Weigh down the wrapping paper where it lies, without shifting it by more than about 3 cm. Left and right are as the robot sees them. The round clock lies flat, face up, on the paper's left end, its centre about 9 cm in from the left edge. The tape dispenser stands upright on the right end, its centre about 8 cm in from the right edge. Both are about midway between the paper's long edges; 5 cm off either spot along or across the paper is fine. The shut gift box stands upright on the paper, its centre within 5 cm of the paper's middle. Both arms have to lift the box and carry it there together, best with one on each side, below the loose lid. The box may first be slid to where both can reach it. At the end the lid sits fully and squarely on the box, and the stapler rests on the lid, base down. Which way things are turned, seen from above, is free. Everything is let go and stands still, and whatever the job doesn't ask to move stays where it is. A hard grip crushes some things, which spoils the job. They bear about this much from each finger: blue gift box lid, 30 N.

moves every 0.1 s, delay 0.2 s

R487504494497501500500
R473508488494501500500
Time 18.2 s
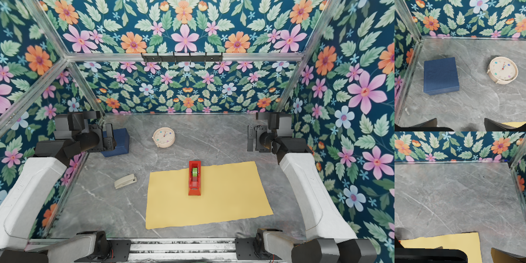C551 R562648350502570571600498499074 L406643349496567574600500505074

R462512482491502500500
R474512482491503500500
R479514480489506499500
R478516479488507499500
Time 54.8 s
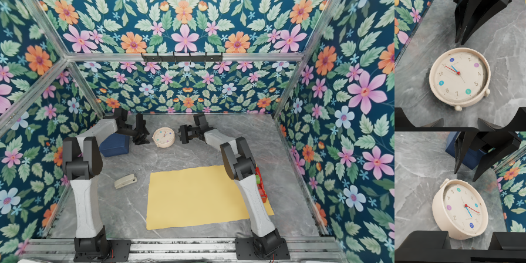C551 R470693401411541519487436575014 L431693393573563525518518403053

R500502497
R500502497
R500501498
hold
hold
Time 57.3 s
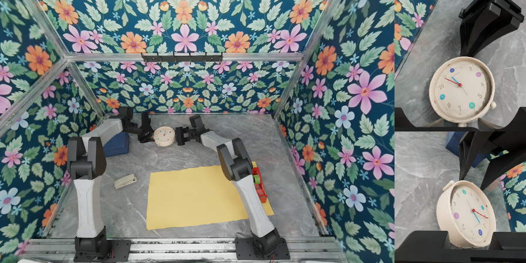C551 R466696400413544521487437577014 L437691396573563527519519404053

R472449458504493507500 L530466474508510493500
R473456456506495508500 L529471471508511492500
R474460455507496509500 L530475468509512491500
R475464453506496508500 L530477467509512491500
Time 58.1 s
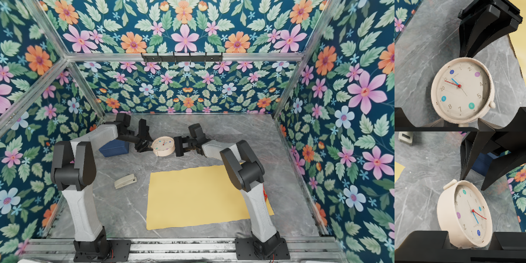C551 R468693377415547523488440579014 L439689375575563519514514402053

R478455459509498511500 L526476470513511490500
R479457460508498510500 L526478471511511490500
R479458459508498511500 L525479468511511491500
R480457459508499511500 L524478467511511491500
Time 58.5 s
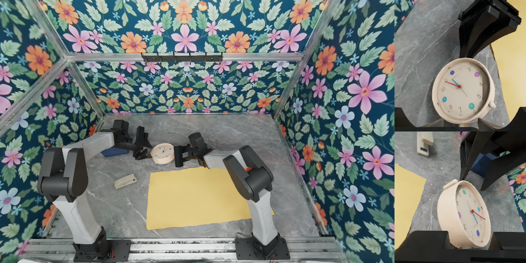C551 R470692364415547526491440579014 L440688363577561517510514402053

R480458462508499511500 L524479469511511491500
R480459461508499511500 L523480467510510490500
R480459460508500512500 L523481466510510490500
R481460462507499512500 L523482467509510490500
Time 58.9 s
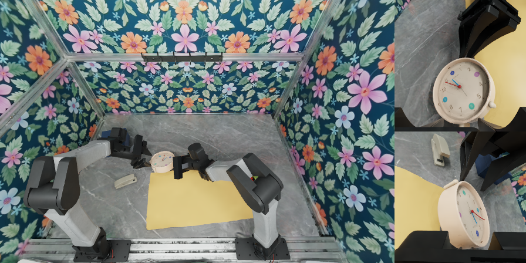C551 R471690351416546530494438578014 L441687351579559514506516401053

R481460461507499512500 L522482465508511490500
R482459461507500513500 L522483463508511490500
R482460463506500513500 L521484463507510490500
R482461462505500513500 L521486459505510490500
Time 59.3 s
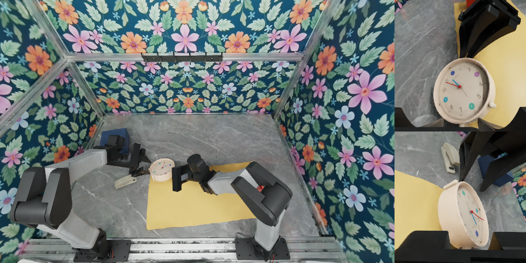C551 R472690340417546533497437578014 L442687341580558512503517401053

R482461463505501513500 L520486457503510490500
R483461464505500514500 L520488456502510490500
R483463461505501514500 L519490452501509490500
R483465460504501515500 L519493451501509490500
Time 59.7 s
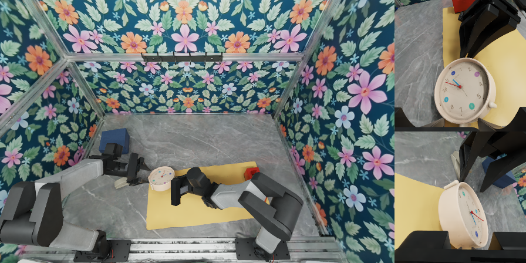C551 R473689326419545536499437578014 L443687329582557509499517402053

R483466466504501515500 L518493458501509490500
R483478473503501513500 L518498468503508490500
R484489478502502512500 L517502476505508490500
R483492482501501512500 L517502482507507490500
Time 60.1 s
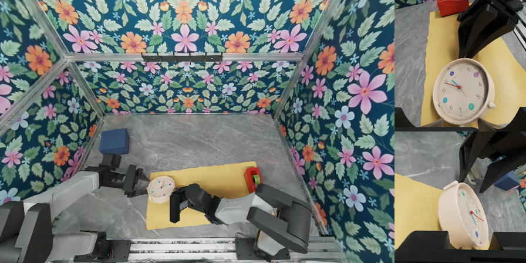C551 R473690315419544539502436577014 L445689317583556505495516401053

R484503487500500510500 L515505490506506491500
R485509493500499509500 L513510494504505492500
R483502494500498509500 L511509495502504494500
R486501494500497508500 L508515494500503497500
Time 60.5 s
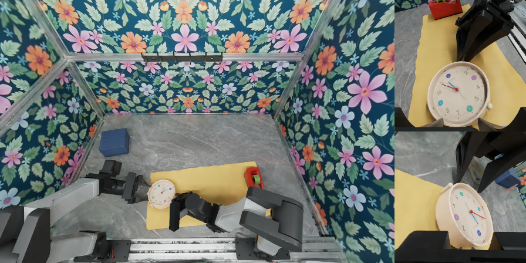C551 R474696313421544542505436576014 L446691315585553505493519402054

R488500494499498506500 L504522494
R488499493499497506500 L503521494
R491496493498497503500 L496518495499500503500
R494495492497497501500 L491515497500499507500
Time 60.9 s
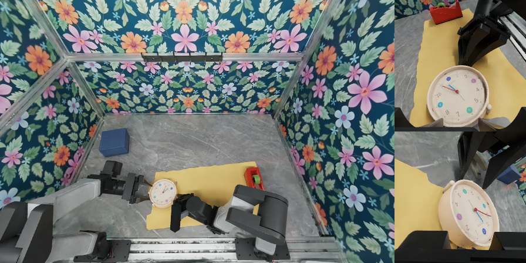C551 R475698314421542545508434575014 L447691316587549505494521402055

R496494492497497500500 L487515497499498510500
R498493492496498499500 L484514498499497511500
R498494493497498499500 L484513498499497511500
R501495495497500498500 L483513497498498512500
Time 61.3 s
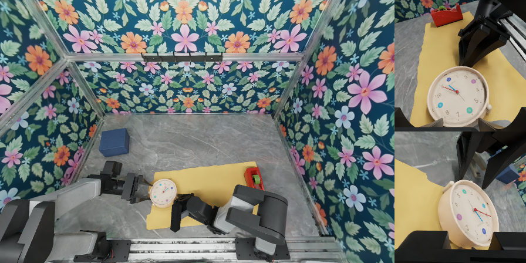C551 R475698313421543544507435575014 L447691316588548504493521403055

R504496496497501497500 L480513497497497513500
R506495497497501496500 L478513497497496514500
R507495499498502496500 L477513496496496514500
R506497499498502496500 L480512495497497512500
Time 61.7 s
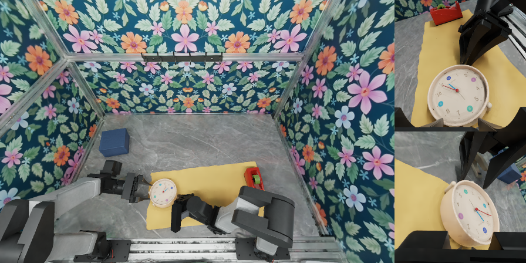C551 R476697312422545543505436576014 L445692317586551505493521403054

R505499500498502497500 L488507495498499508500
R503499500498502498500 L492504496499500506500
R501497500 L494503497500500505500
R500496501 L494502498500500504500
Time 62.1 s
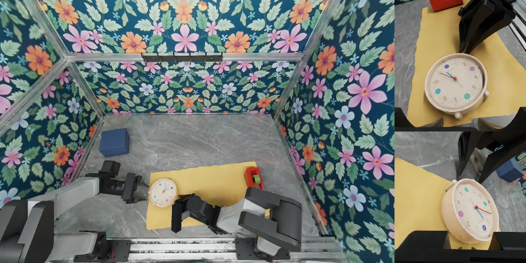C551 R478697312423547543504436577014 L442694315582557505494517402054

R500495501 L495502499501500504500
R499495501 L496501499501500503500
R498496501 L497500500
R498497502 L498499500
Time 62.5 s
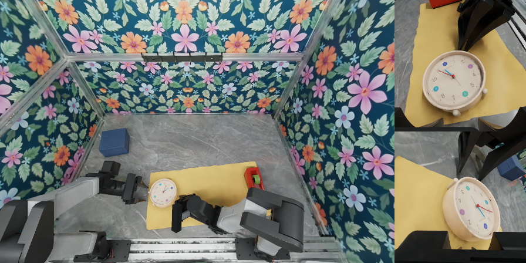C551 R478697312423548543504437578014 L441695315580560505494517402054

R498497502
R497496502
R497496502
R498497501
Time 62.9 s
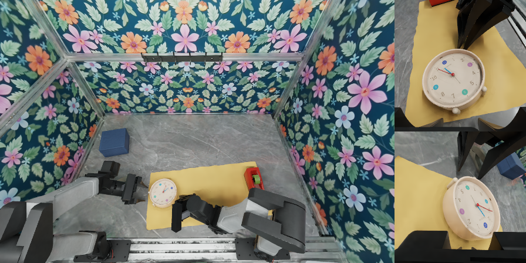C551 R478696312424549543504438578014 L440695315580560506493518402054

R499498500
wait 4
R504477501495502498500 L497478499499499505500
R508454502490504496500 L492456499498498511500
R512441518486503497500 L484441512499492513500
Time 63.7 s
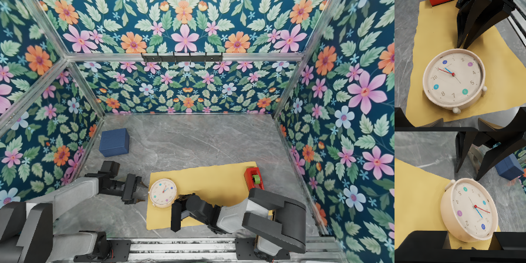C551 R478695312425549543504438578014 L440694315579561506493517402054

R518450531483500496500 L477441520497486512500
R528496536479498490500 L477465520491482508500
R530534526476493486500 L478484520487481505500
R522548516476489488500 L480494524486481502500
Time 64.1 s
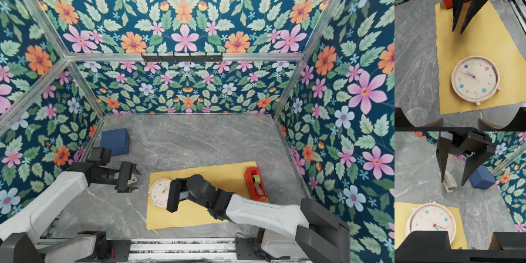C551 R480666328424545547517445581014 L434671326571568520502527404054

R512543505481488491500 L486501518488485501500
R507527510485489496500 L487499523492485500494
R504513518488489500500 L486495528495485499494
R505508530489490503500 L483491539497483498500
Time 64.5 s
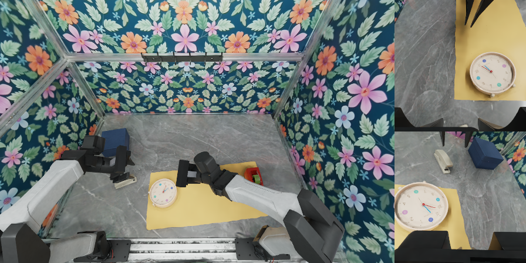C551 R486676333426558535510458590014 L430669332567570525514521403049

R506509524491492502500 L486493534498486498500
R507512521489491502496 L485497535499485498500
R506514521488491502500 L483500537499484497500
R507513528487491503500 L479501543500482497500
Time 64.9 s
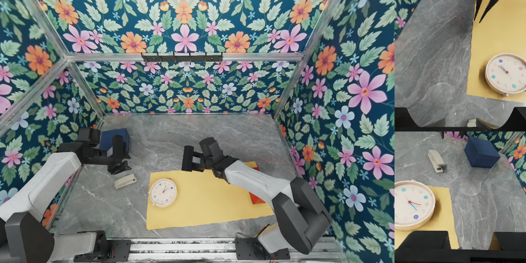C551 R488674345423557529509465593010 L425665341564570533529519406048

R512512534486493503500 L475501547501481497500
R512513533485492504500 L474500548502480497500
R510513530485491504500 L475501547502481496500
R511515527484491504500 L473502547502480496495
